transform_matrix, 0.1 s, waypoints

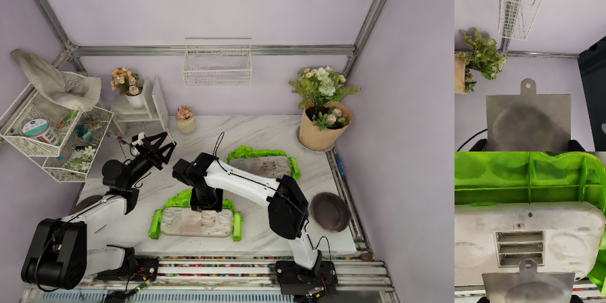R 175 29 127, -7 -2 -100, -3 -100 2, 53. L 336 161 308, 67 -69 26, -10 27 96, 53. Camera -139 -46 894, 59 2 -81, 2 -100 -1
right matrix: 0.997 -0.032 -0.072 0.175 -0.034 -0.999 -0.019 0.029 -0.071 0.022 -0.997 0.127; gripper: 0.053
left matrix: 0.736 -0.095 0.670 0.336 0.667 0.270 -0.694 0.161 -0.115 0.958 0.262 0.308; gripper: 0.053

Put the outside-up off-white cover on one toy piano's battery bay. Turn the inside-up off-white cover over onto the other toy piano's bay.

right matrix: 0.997 -0.033 -0.067 0.175 -0.034 -0.999 -0.013 0.029 -0.066 0.015 -0.998 0.130; gripper: 0.038
left matrix: 0.732 -0.101 0.674 0.336 0.672 0.268 -0.690 0.162 -0.111 0.958 0.264 0.309; gripper: 0.038
